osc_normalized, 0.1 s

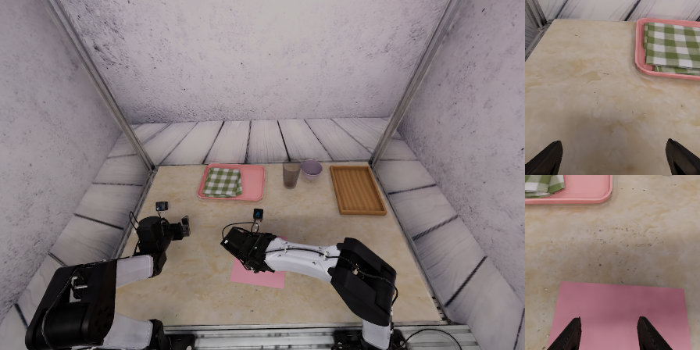R 310 15 79, 70 -4 -71, -9 -100 -3, 44. L 389 337 73, 87 4 -49, 6 -100 2, 86. Camera -42 -7 806, 66 0 -75, -2 -100 -2

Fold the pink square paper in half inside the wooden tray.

[-0.026, 0.117, -0.055, 0.005, 0.010, 0.001, 0.06, 0.000, 0.000, 0.000, 0.000, 0.000, 0.000, -1.00]
